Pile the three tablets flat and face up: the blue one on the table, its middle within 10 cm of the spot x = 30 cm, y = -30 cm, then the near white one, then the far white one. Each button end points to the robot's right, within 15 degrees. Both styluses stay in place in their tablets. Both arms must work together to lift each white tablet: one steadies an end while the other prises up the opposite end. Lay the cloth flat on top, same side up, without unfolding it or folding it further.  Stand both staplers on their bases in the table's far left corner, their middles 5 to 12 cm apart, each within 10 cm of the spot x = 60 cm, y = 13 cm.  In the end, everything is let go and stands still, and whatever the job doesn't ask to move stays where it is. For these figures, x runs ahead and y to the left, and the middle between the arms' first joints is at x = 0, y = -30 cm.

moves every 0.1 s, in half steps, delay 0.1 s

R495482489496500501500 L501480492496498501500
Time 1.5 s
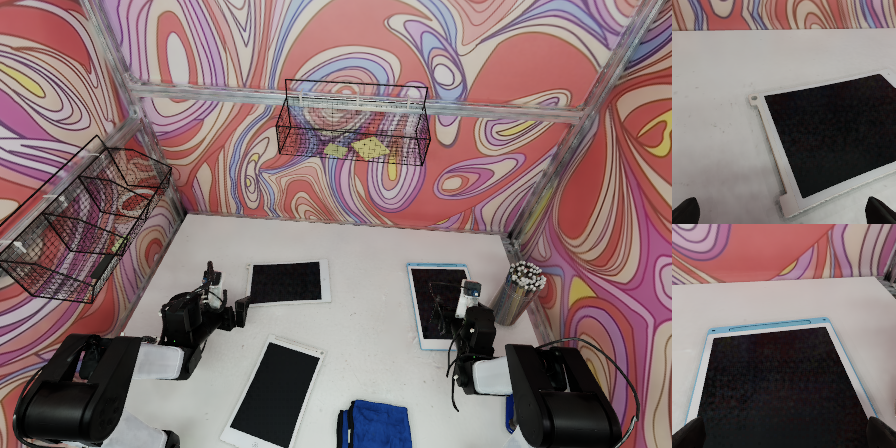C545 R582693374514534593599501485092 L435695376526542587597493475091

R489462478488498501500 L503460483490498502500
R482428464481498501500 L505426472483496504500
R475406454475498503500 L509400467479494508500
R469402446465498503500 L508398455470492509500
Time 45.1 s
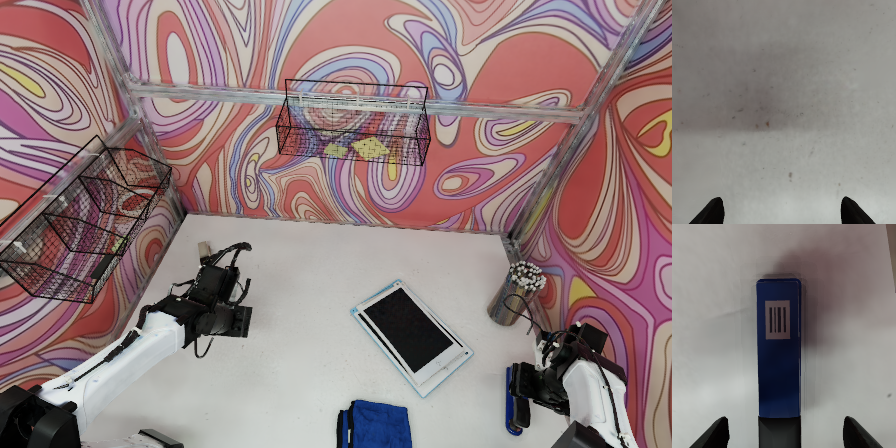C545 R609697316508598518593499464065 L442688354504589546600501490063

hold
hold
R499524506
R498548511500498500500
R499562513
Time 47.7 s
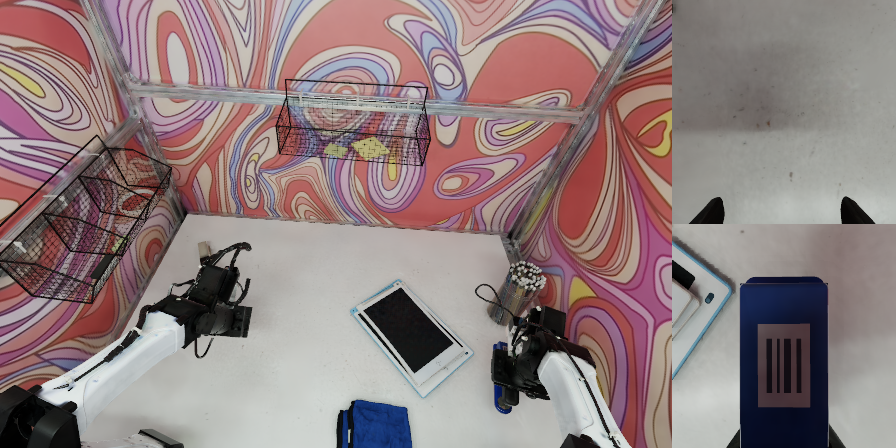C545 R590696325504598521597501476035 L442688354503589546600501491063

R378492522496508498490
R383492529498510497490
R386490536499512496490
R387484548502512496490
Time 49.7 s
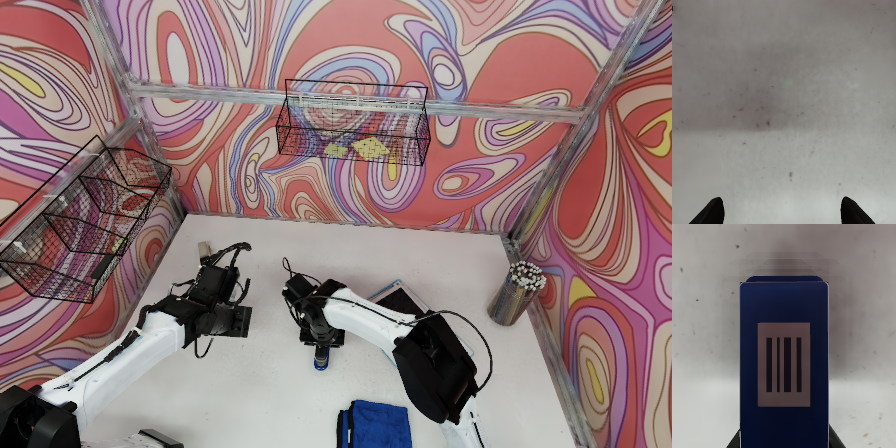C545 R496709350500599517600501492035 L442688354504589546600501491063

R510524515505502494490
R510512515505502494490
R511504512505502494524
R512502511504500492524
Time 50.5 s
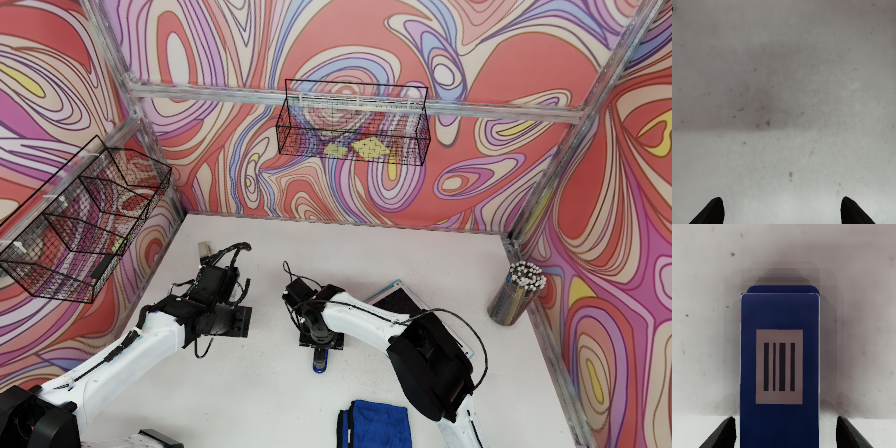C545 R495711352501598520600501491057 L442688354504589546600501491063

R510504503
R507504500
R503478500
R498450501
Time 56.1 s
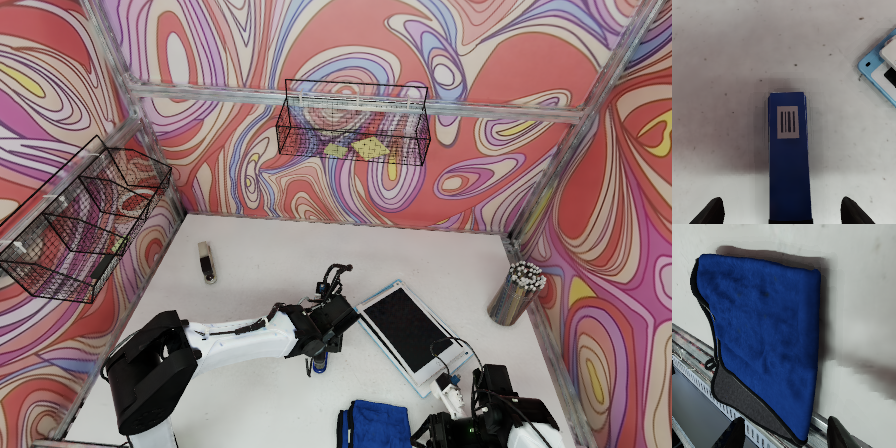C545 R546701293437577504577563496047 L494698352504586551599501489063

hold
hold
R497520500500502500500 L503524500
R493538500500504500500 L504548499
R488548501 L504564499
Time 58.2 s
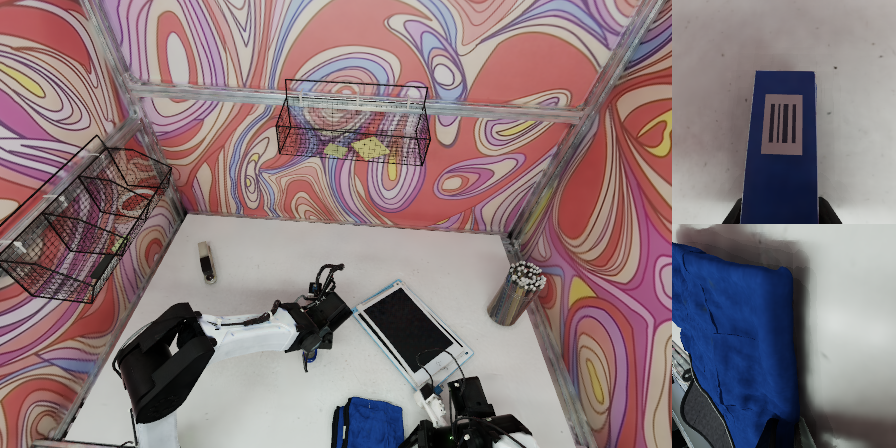C545 R539712292432573503573568493011 L486704358498587549600504498035

R522464504504500492490 L412466604505486494490
R509454533506494488490 L418466606507488493490
R487450561510484486490 L425466612510490493490
R464466591512474482490 L425472616508490494490
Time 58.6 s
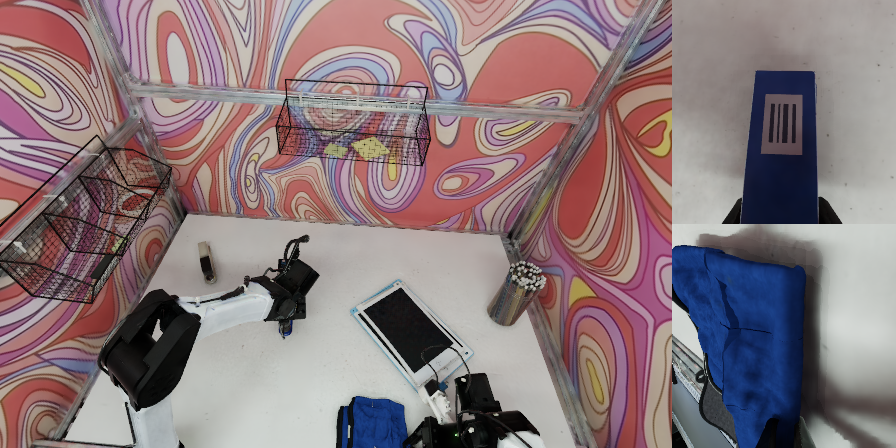C545 R539707295434575502575566497011 L466702376490587548599504513035

R455482613515474480490 L425480616508490494490
R450490633522476479490 L424480617508488494490
R448490644528476480491 L420478615508488494490
R446486648531474481491 L418476616509488496490
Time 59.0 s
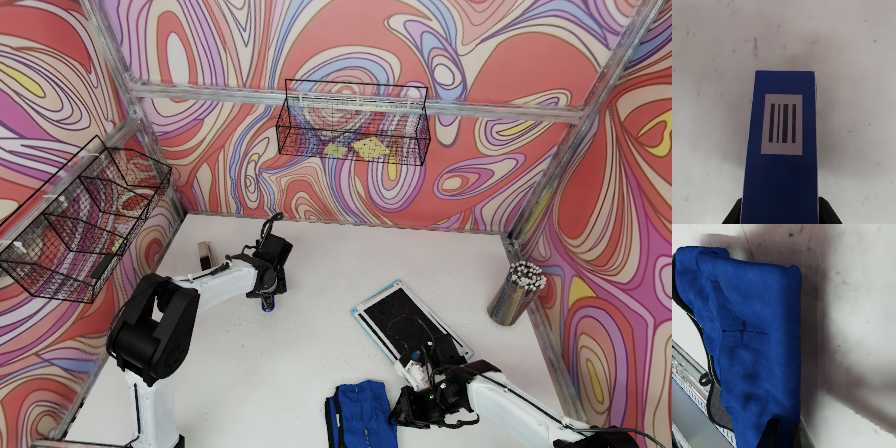C545 R532706307440580491579560507010 L453703391485587546597504523035

R445488644528472480491 L414476614508488497490
R446490636527470479491 L415478611508488497490
R449490626524468478491 L413480610505488497490
R482476610518472480491 L411480609505486497490
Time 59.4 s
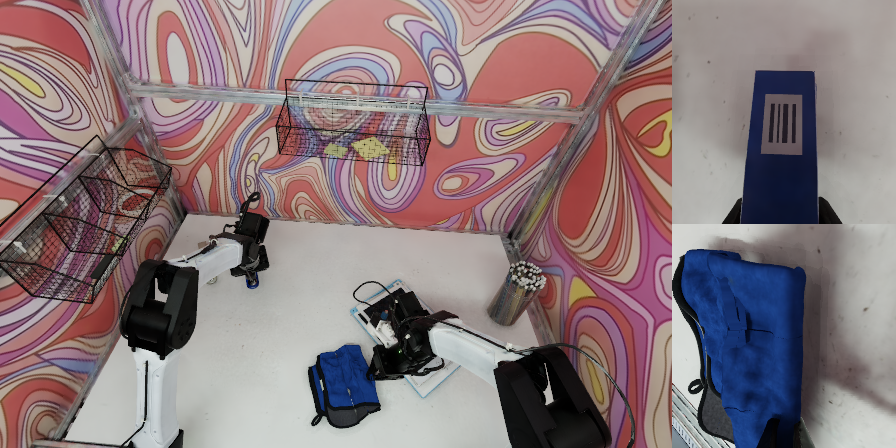C545 R521704333448585492581551529010 L435703411480587546593503535035

R514460600515476482491 L410480608505486497490
R556446573508484484491 L418492595504488499490
R585440555504492488491 L424504580503490498490
R604458540498494490491 L456526548
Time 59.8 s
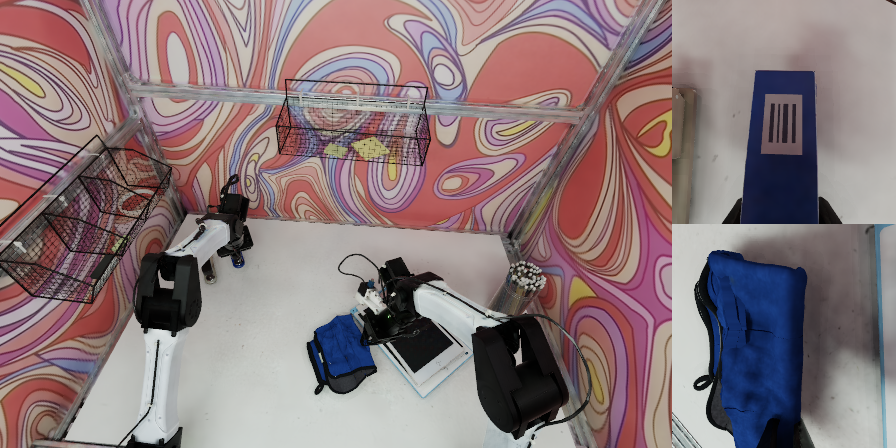C545 R524697348452588495580546539010 L421705427475586545589502545035

R609474536496494491491 L480540524
R607492537494492492491 L500534510
R606498536495492493491 L505524514506504498490
R600504537498492494491 L507508517509504499490
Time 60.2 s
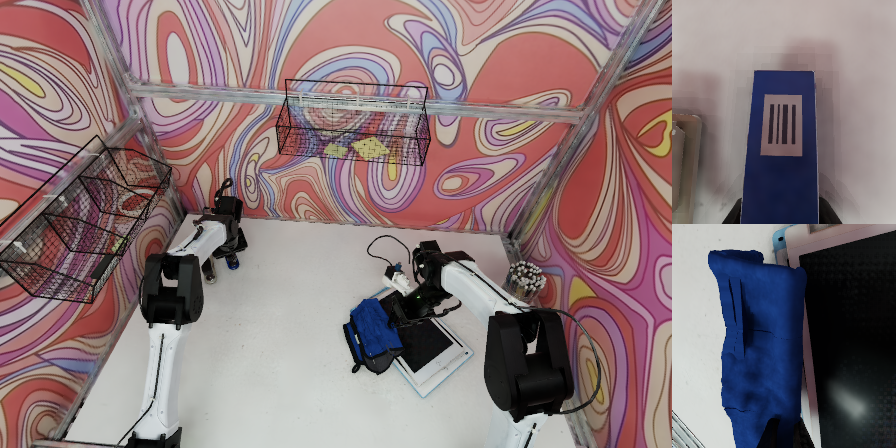C545 R541694356454588494581545537010 L417712428474587542588503547035

R596506535498492494491 L506506515506504498490
R587510534499492496491 L505506511506504498524
R583514535499492496491 L504506509506504498524
R574518529498492494491 L504508509504504499517
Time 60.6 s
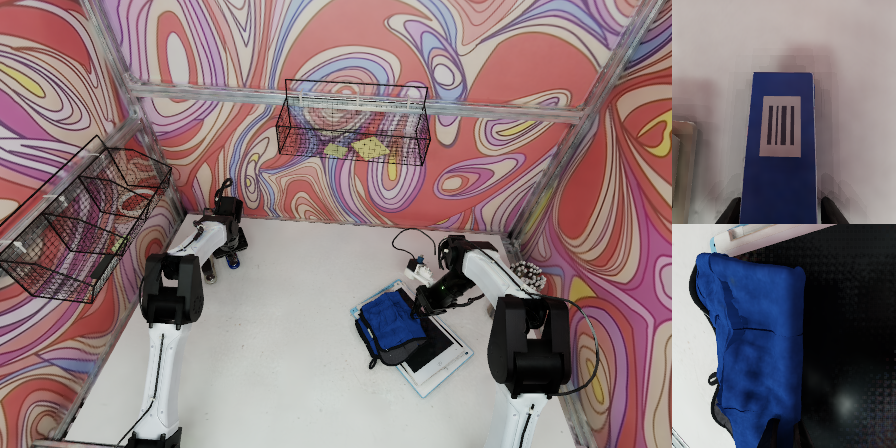C545 R556696363454588494581545538010 L417712429474586544588502547057

R570520527498492494491 L505504507
R558520520497494495491 L504480502
R553520516497494495491 L503458500
R546520514497496495491 L503430500
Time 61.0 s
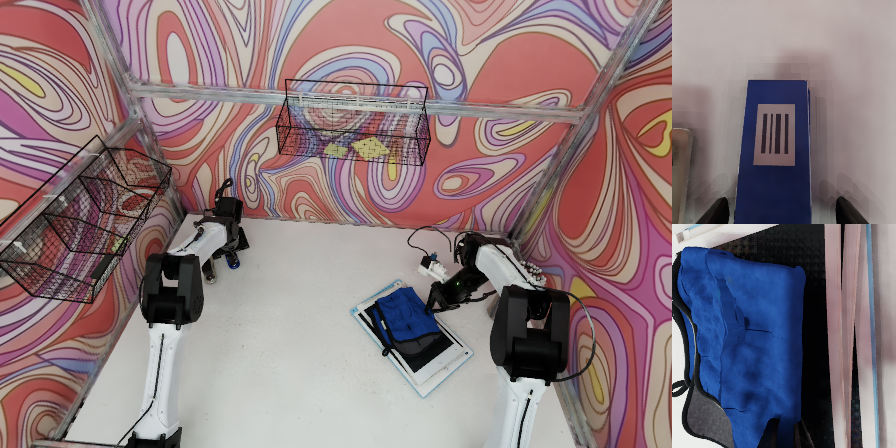C545 R565700368454589494580544539010 L417712430475586544589502546057

R542520512497496495491 L502400503
R528516505497496495514 L504400502
R516512498497496495507 L504416495
R505506494497498495521 L502448486
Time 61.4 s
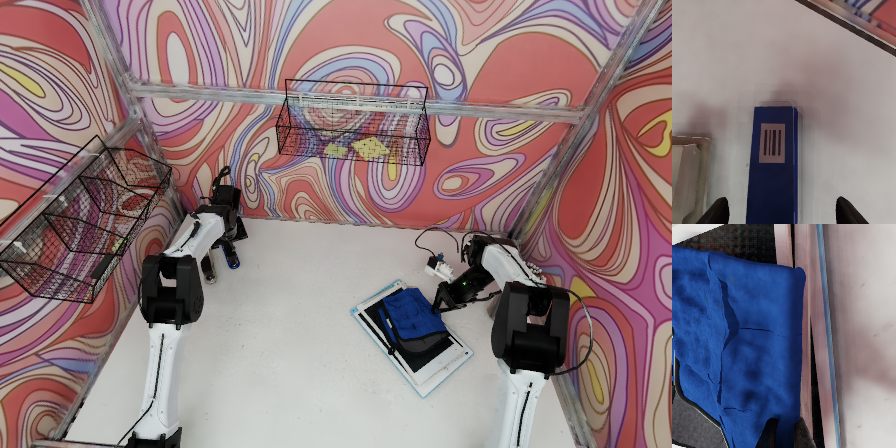C545 R570703370454589494580544540019 L417700432475585547589501546057

R500506493497498495513 L502466486
R508506497497500495521 L502480489
R514504500497500495513 L501480492
R522492504497500495508 L502476496
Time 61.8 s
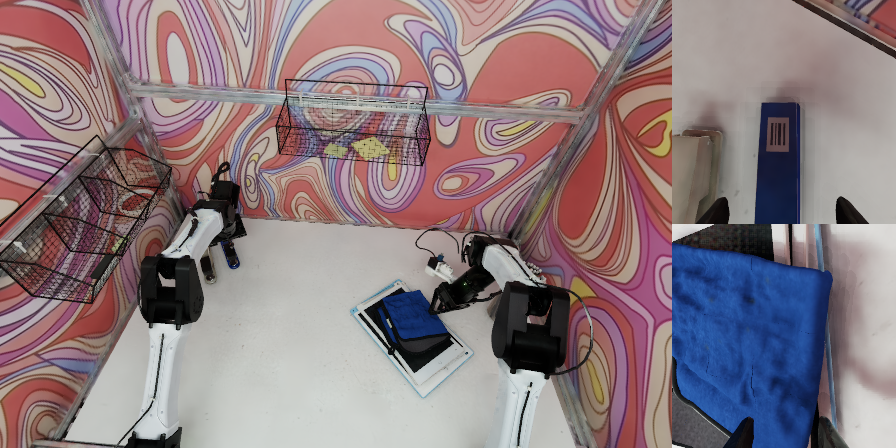C545 R570703370454589494580544540044 L417699431475586544589502546057

R530482508 L503476498
R530460508495498496500 L504476499
R527444500492500496500 L501476502
R518438490490498497500 L501478502
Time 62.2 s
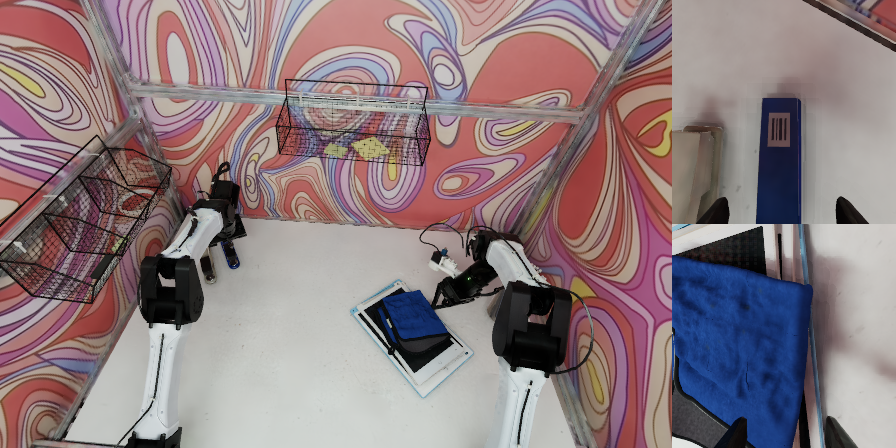C545 R572699373454589496580543542045 L417698430475587543589503546057

R509442481488498496500 L501482502
R506466477488498496500 L501482502
R504486478488500496500 L500482503
R505500479488500496500 L500484503
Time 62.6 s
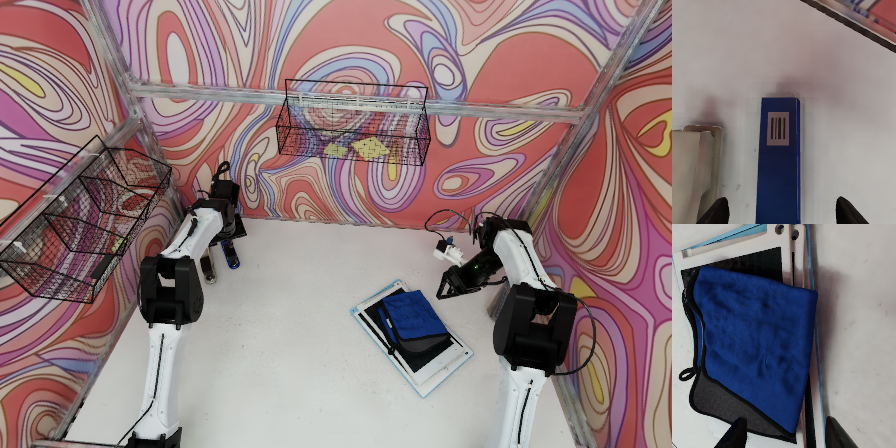C545 R573690374454589496580543542045 L417698430475587544589502546057

R507502485490500497500 L500488503
R508502487492500496500 L501494502
R508502490492500496500 L500500500
R507502493495500496500
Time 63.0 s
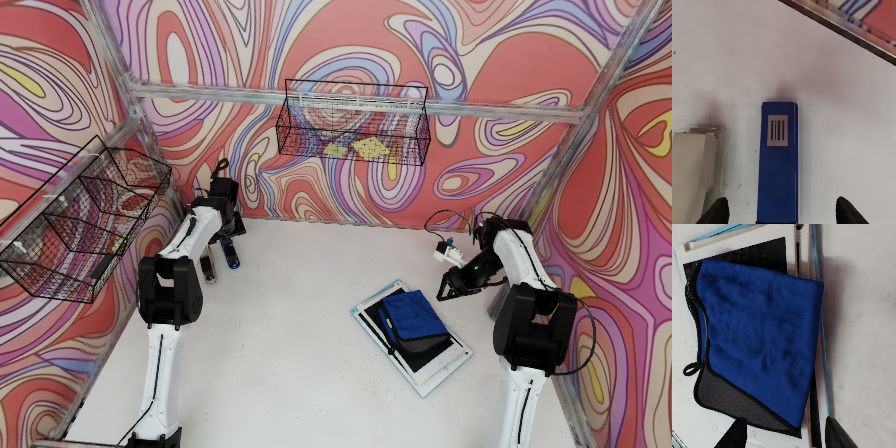C545 R573690372455589493580544541045 L417695431476586545589501546057

R507502495 L500504500
R504500499 L500504500
L500504500
L497504500
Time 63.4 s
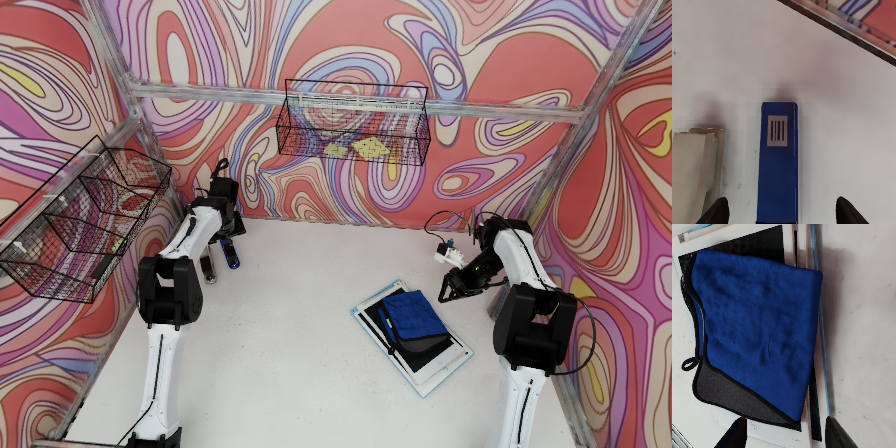C545 R574690371456589492580544540045 L417695431476586545589501546057

L500504500
L500504500
L500504500
R499502491500512497500 L507476485
R499504481501522494500 L517450468
R498502470503534490500 L554440452498512494500
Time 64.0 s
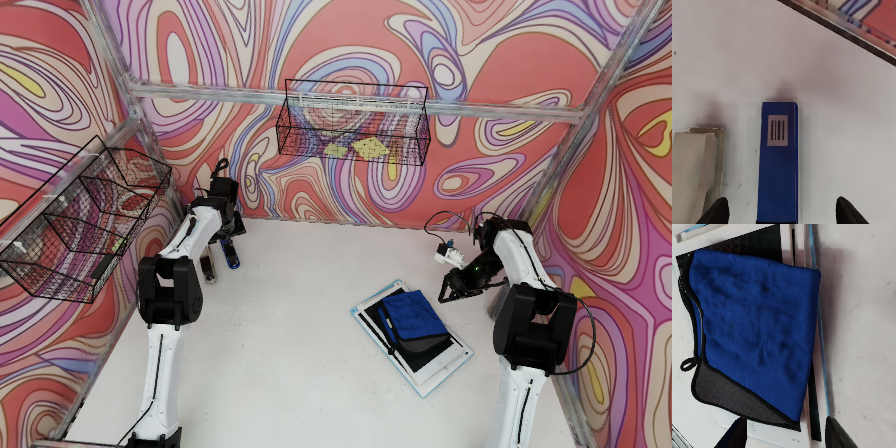C545 R574692370456589491581544538045 L418694430476586545589502546057

R500484473511542485500 L592442440499526488500
R502472482519550482500 L628472439497538482495
R503476483521554481500 L647502448497548478495
R505486482519558482500 L651522457496552476495
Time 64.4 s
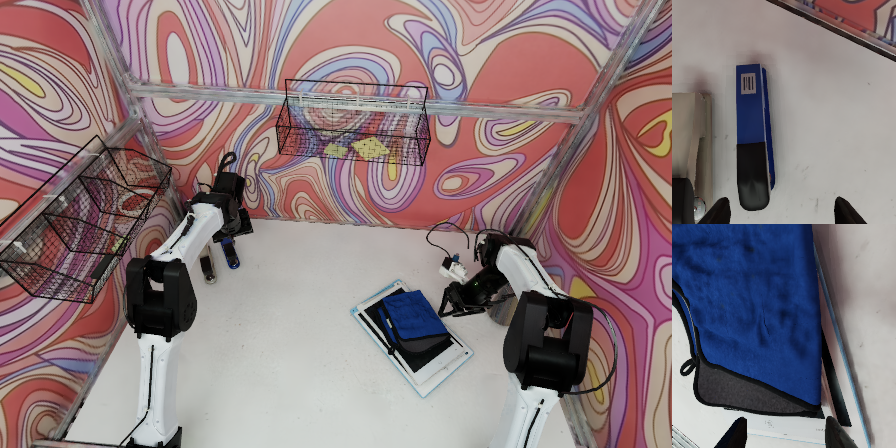C545 R574693360461592498590539517045 L434683420488587548595495531053

R503492483518560485500 L649530461496552473500
R501492484520562486500 L649524461498552472500
R500490486522562489500 L650512460500554473500
R500488486523562491500 L652504462502554472500
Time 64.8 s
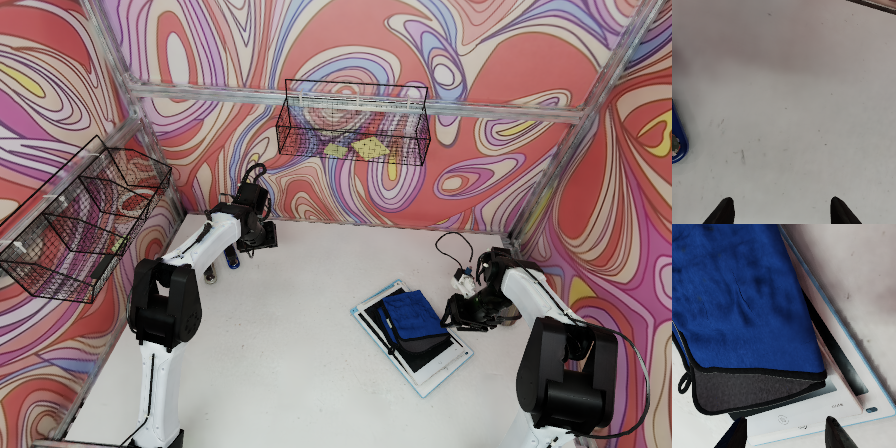C545 R574694352468594510594533492045 L456688413511589545599485506051

R502488486524562493500 L652502459502556472500
R502488486527562496496 L653506456502556472494
R502490486526564499500 L652510452500556473494
R502490486528564502500 L654514451499556471495
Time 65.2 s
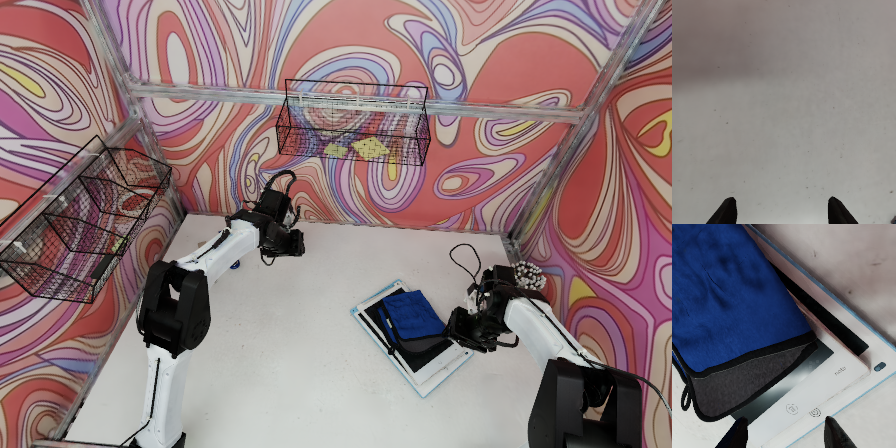C545 R573695346475594522590531469043 L477688407531586540595474483047

R502488489530562504500 L654518451498556472500
R504488488530562508500 L653526453495556472500
R504486488530562508500 L654534458495556472500
R504492488531560510500 L653542453493556473495
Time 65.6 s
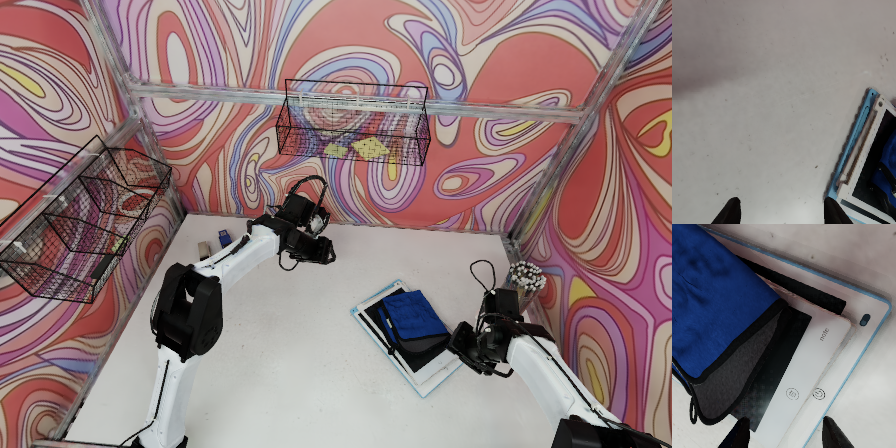C545 R573696338482591537574537445042 L503685399554579528580461455044

R504498488531558510500 L652546449492556474495
R505508494529550509500 L641552450493554476500
R507512503527544508500 L629560451492550479500
R508518511525534504500 L586582459490536485500
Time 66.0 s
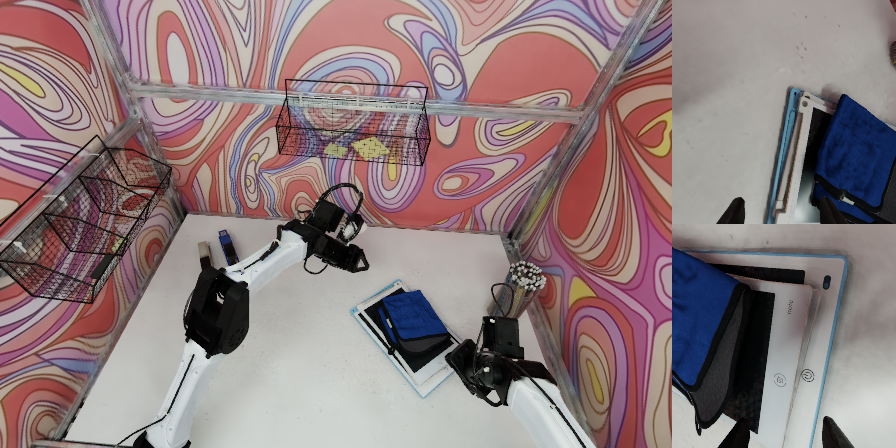C545 R572699332488588547557545431042 L526687393569571513560453436040

R507524517524526503500 L551598469489524491500
R506520523522516499500 L522604479489514495500
R507512527520510498500 L512606489493510497500
R506508530520506498500 L508602494493508497500
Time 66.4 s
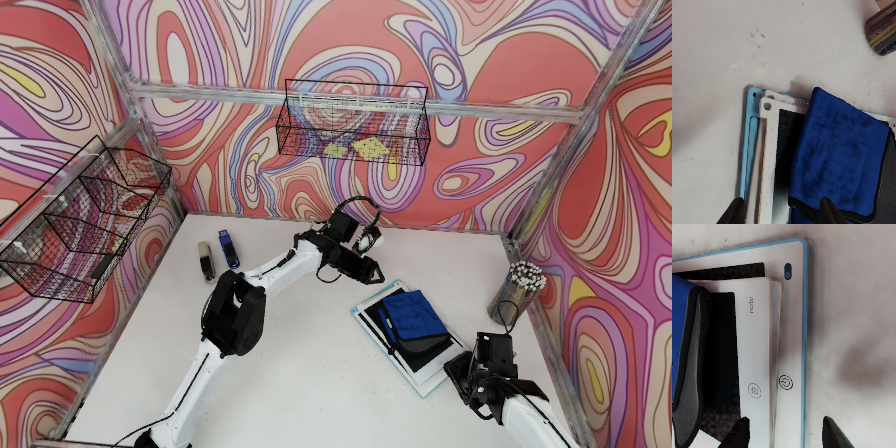C545 R572705331490586550550547427042 L532695389572569505553449432040

R506508525518504497500 L505596494494506499500
R505510521516504498500 L504586492494506499500
R504508519515504497500 L503580493493504500500
R504500519515504497500 L504568495493504500500
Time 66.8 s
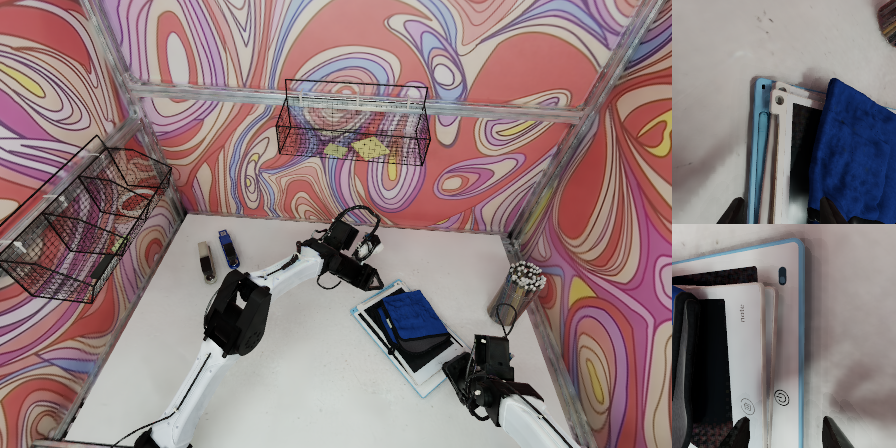C545 R572708332491586551550548428042 L532701389573568505552449431040

R504494519515502497500 L501564492493504500500
R503490518515502497500 L500560490491504501500
R503492515513502498500 L500558490491504501500
R504492512512502496500 L499556488491504501500
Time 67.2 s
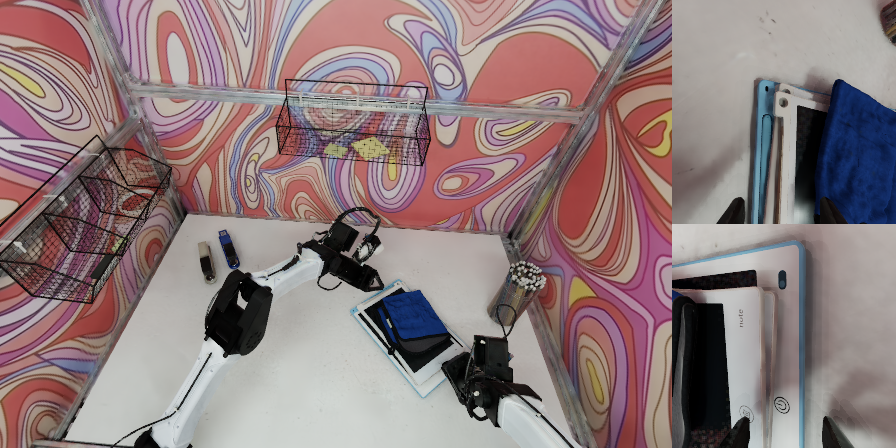C545 R572709332491585552549549428042 L533702390573568505552450431040

R504494512512502496500 L500556490491504501500
R502492510510502498500 L499552488491504501500
R501490512510502498500 L499538491493502500500
R500490510509500499500 L498516494
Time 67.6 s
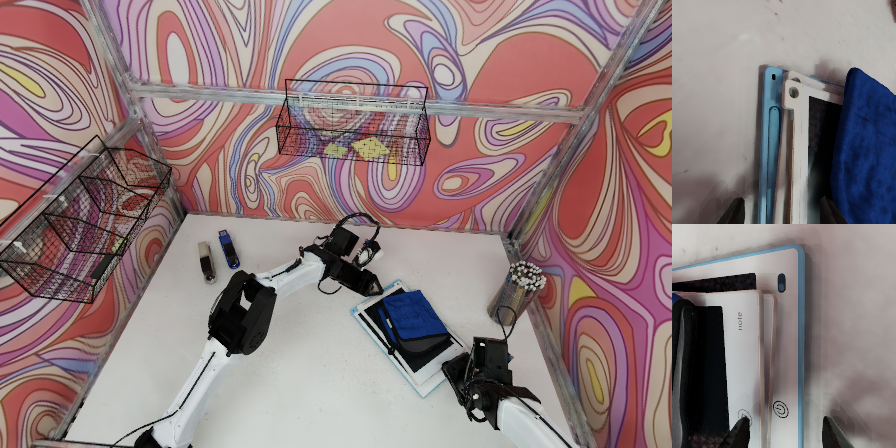C545 R573709333492583555549551429042 L533710388572569501552447433040

R502494506 L501496502
L500492503
L500492503
L500494503
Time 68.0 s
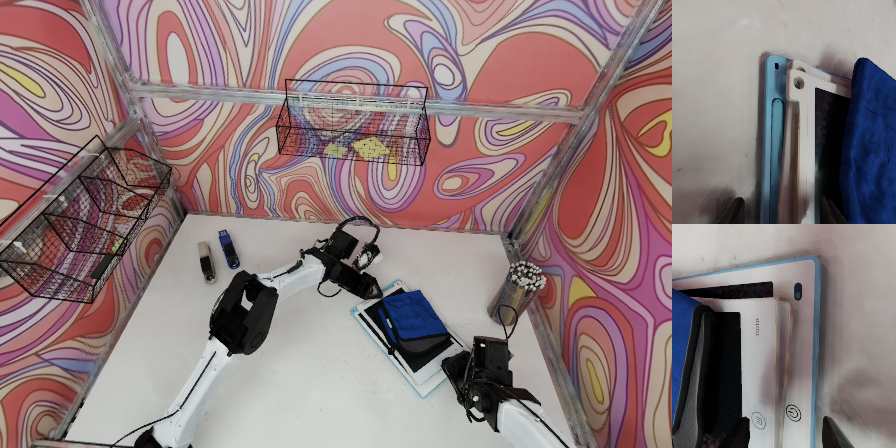C545 R573708334492582557550552431042 L533710388573568501551447432040

L500494503
L500494503
L500494503
L500494503
L500494503
L500494503
R502510499 L503504505
R504516502 L509512509
R503522500497500502500 L507526507500500503500
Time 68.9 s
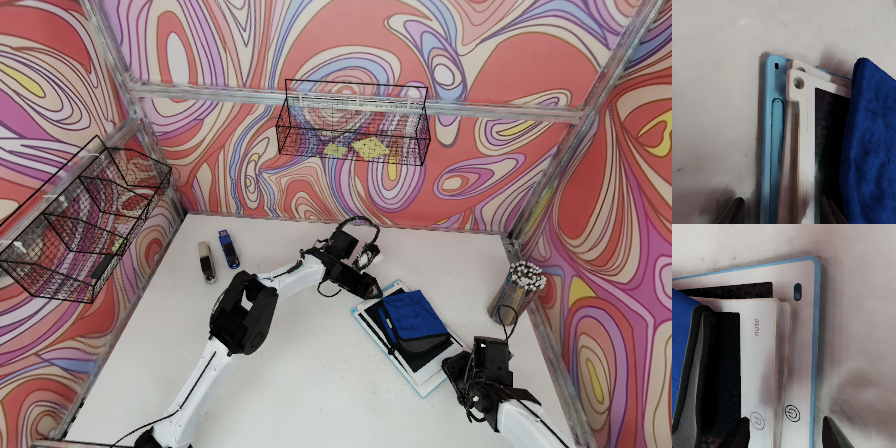C545 R573709334493582557550552431042 L533710388573568501551447432040

R501524502 L503540505496498505500
R498520501 L498554497493498507500
R498524494496500501500 L492562489491498511500
R498526487493500500500 L497566478491498511500
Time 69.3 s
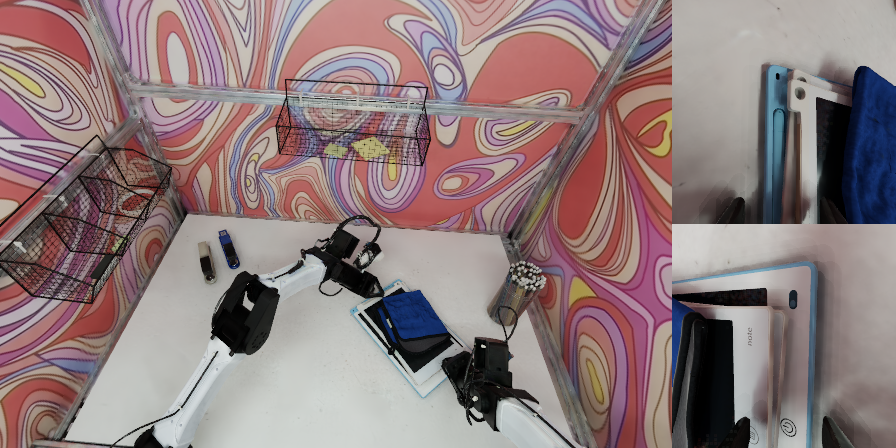C545 R574710335492581558550554432042 L534710389574567502550447432040

R497530482488500501500 L502570464488496514500
R498530480488500501500 L508570453489496515500
R498530477486500500500 L510570441487496516500
R491522487490498502500 L518566421482500520500
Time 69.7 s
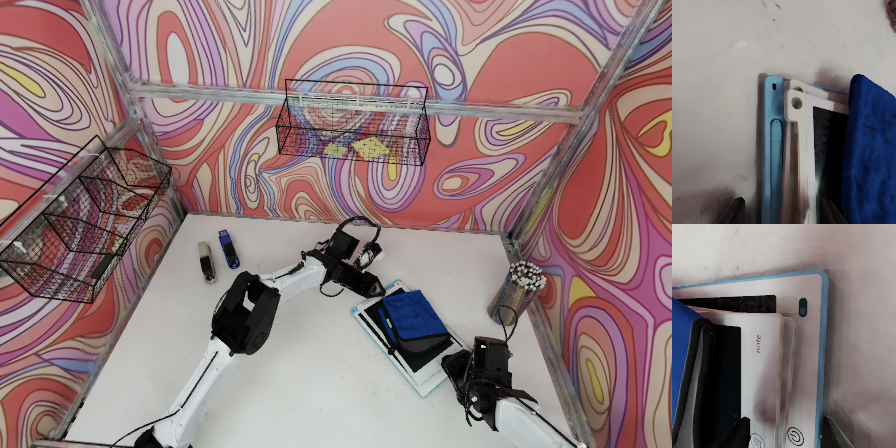C545 R574710337492580560550555433042 L536710389577564504548447430039

R483514500495496503500 L524562405478504521500
R475498517503494508500 L522556399473512517500
R467478536512492511500 L529548384466520511500
R469454546521490512500 L534524388469526505500
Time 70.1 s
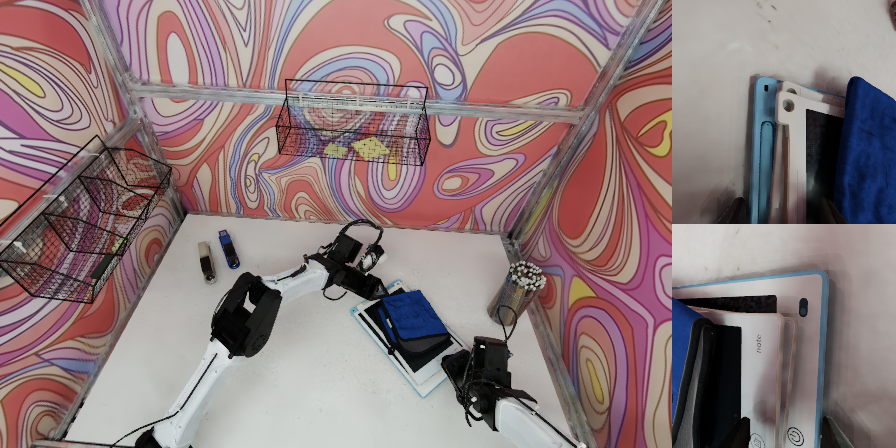C545 R574710337493580560550555433042 L537710389575565507551449431039

R469434556528488512500 L542500392472530498500
R468424562532488511500 L548472398475532493500
R468410569538488512500 L556448402481532487500
R468408569538488512500 L558448405483532483500
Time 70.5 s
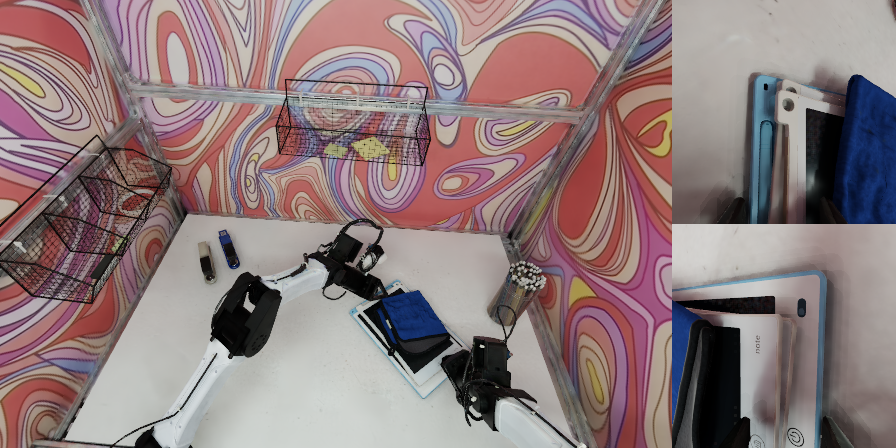C545 R574710336493580559550554433042 L536710388574567504552448432039

R467408572538488512500 L560446409486532480500
R467408575538482512500 L553446409486528483500
R464408577538478512500 L546448406486522483500
R458408579538470515500 L535446397484520484500
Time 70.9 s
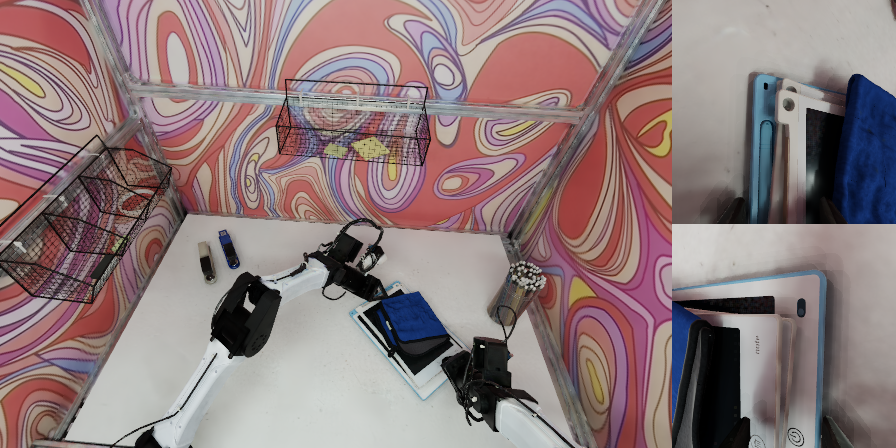C545 R573710336493581558551553432042 L536710387574567503551447432039

R451408583539464517500 L527444388481518484500
R443406589540456518500 L515444386481512484500
R431406593541448520500 L508442387483508483500
R420410591539440524500 L495440389484502484500
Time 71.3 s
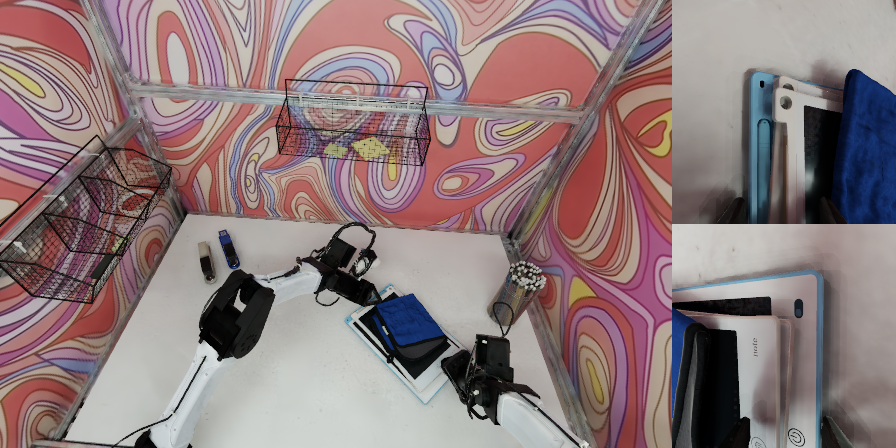C545 R572710335487584553557551435042 L528710381573568506556446437039

R411414585536434526500 L490438392486498483500
R394418582531424530500 L481436396487492482500
R379424575526416533500 L477432401489486478500
R369426570524412537500 L474430408493482476500
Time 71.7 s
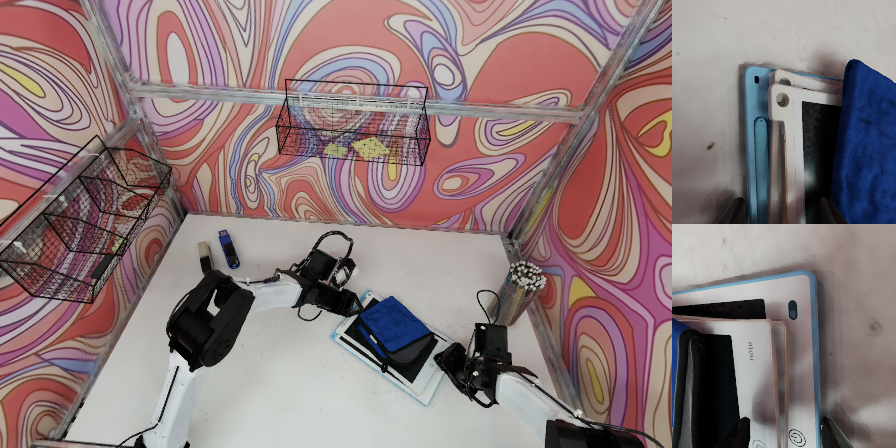C545 R568710338475585546567549445042 L516710374569571513566446448040

R358430563519410541500 L474426418496480473500
R354434554514414544500 L481424428498478472500
R352436543509416545500 L488420438501478470500
R354440532506424547500 L499418450504480468500
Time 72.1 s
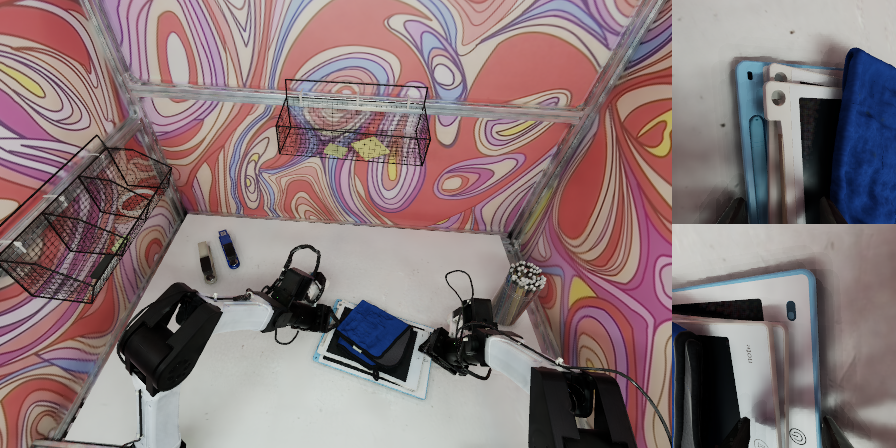C545 R559709345461587531581548466042 L499710363562575524578446468040

R356442521502430548500 L507414458507484465500
R360448510499438547500 L519412472511488463500
R366450504495444548500 L529412482514490461500
R374454495495452548500 L539412492517494461500
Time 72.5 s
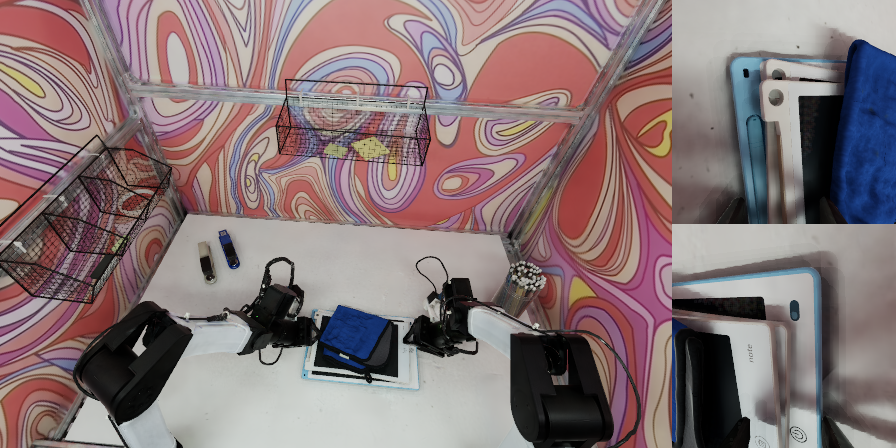C545 R550709350454587515587548488042 L487710354555577531583446486040

R381454491492458547500 L547412497520498462500
R390456487493466546500 L554414504521502463500
R399456485492472545500 L557418509522506465500
R415464484492480540500 L552434512519506472500
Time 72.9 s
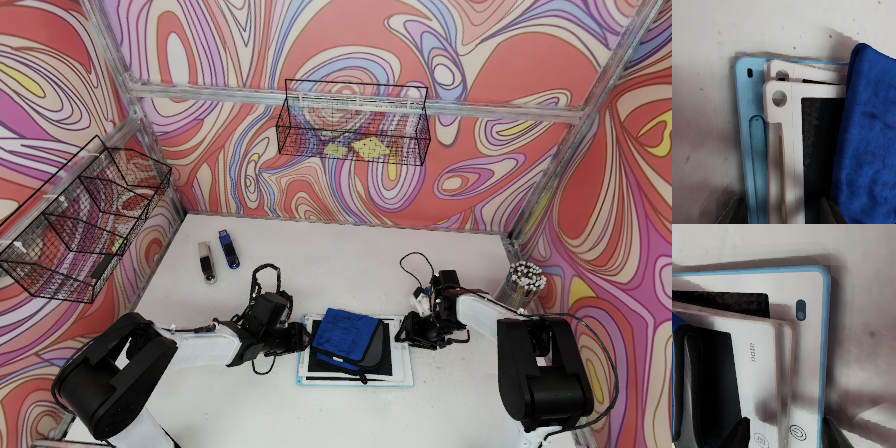C545 R546710351452587508587548496042 L483710352553577535584446494040

R428472485491486536500 L542450512516506477500
R446478486491490526500 L520468508511502488500
R464486487491494519500 L499486506506496498500
R485488489490498514500 L480494502504496502500
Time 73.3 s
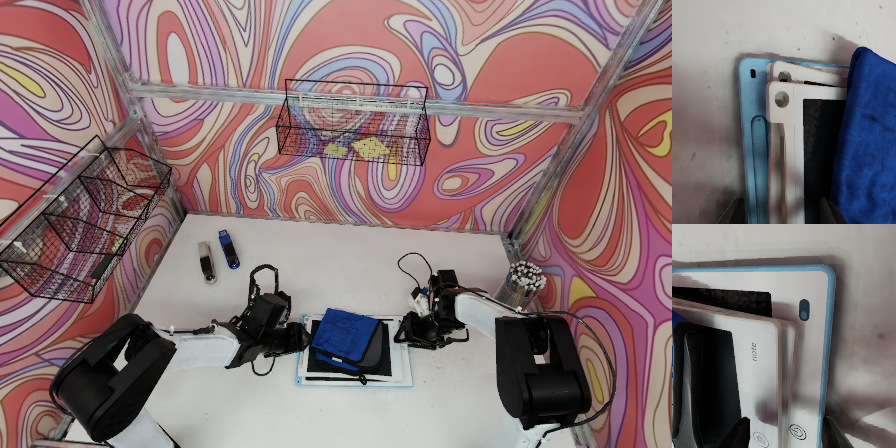C545 R546710351452587507587548497042 L483710352553577536583445495040

R505490489490500510500 L463500499503496508500
R512482489490500510500 L462492498502496506500
R514474488491500509500 L466486500502498506500
R508456490492498506500 L475464496500500507500
